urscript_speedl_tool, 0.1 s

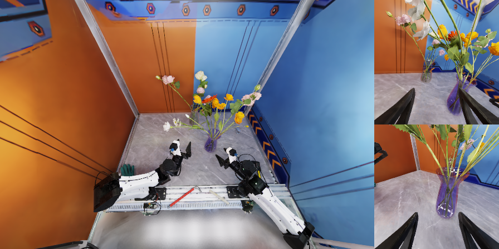R 222 708 341, -57 14 81, 82 -1 57, 75. L -25 614 367, 33 -14 93, 91 -20 -36, 79. Camera 878, -1 77 64, 100 1 0

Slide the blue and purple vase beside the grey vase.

speedl(in_tool([-0.005, -0.065, 0.066, -0.33, 0.03, 0.03]), a=5) # right
rq_move(0) # right
speedl(in_tool([-0.024, -0.143, -0.054, -0.19, -0.26, 0.29]), a=5) # left
rq_move(36) # left
